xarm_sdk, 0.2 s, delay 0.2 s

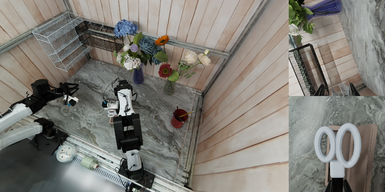R 263 -75 122, -15 28 -95, 91 41 -2, 12. L 290 247 200, 88 -35 -32, -19 35 -92, 32. Camera -42 -363 860, 54 21 -82, 38 -93 1
right.set_servo_cartesian([263.2, -75.2, 122.4, -178.8, -18.6, 114.0])
right.set_gripper_position(113)
left.set_servo_cartesian([289.9, 247.4, 200.4, -109.4, 14.0, -116.7])
left.set_gripper_position(290)

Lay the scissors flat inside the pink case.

right.set_servo_cartesian([263.8, -90.6, 76.8, -178.3, -14.5, 109.9])
right.set_gripper_position(0)
left.set_servo_cartesian([290.0, 247.5, 200.3, -109.4, 14.0, -116.7])
left.set_gripper_position(294)
